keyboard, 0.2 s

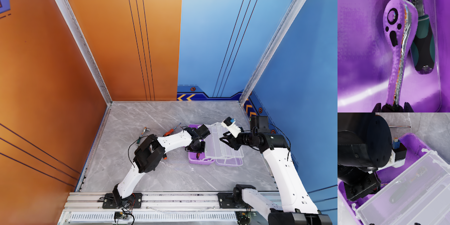R 286 634 374, -51 71 49, 70 1 72, 35. L 189 831 392, 35 94 8, 91 -31 -28, 20. Camera 880, 0 76 65, 100 0 0

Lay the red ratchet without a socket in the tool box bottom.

L> f3 x20
